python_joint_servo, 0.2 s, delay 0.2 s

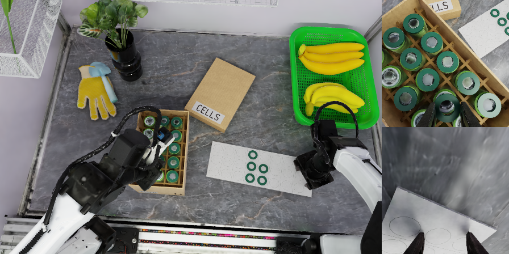R joints 2 90 47 -54 0 67, 217 -298 18, -9 0 -100, -91 -41 9, 50. L joints -34 57 54 -54 4 7, 206 151 181, 40 -36 -84, -67 -74 -1, 30. Camera 43 53 901, 34 2 -94, 6 -100 0
right.servo_j([0.036, 1.571, 0.829, -0.936, -0.005, 1.173])
right.gripper.move(0.050)
left.servo_j([-0.594, 0.989, 0.942, -0.940, 0.071, 0.126])
left.gripper.move(0.030)

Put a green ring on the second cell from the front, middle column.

right.servo_j([0.038, 1.576, 0.823, -0.941, -0.009, 1.180])
left.servo_j([-0.590, 0.998, 0.931, -0.933, 0.074, 0.129])
left.gripper.move(0.026)
